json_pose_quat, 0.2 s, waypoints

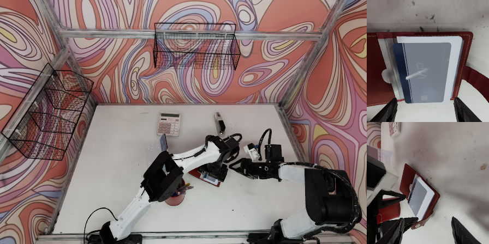R 293 -190 55, 32 74 -59, 8 -64 -77, 61. L 268 -82 32, 0 1 -100, -43 -90 0, 73. Camera -115 59 891, 63 -2 -77, -1 -100 1
{"right": {"position": [0.293, -0.190, 0.055], "rotation": [0.423, -0.890, 0.036, -0.165], "gripper": 0.061}, "left": {"position": [0.268, -0.082, 0.032], "rotation": [0.002, -0.976, 0.219, 0.001], "gripper": 0.073}}

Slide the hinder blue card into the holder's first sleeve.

{"right": {"rotation": [0.425, -0.890, 0.035, -0.161], "gripper": 0.060}, "left": {"position": [0.267, -0.082, 0.024], "rotation": [0.007, -0.975, 0.221, 0.002], "gripper": 0.072}}
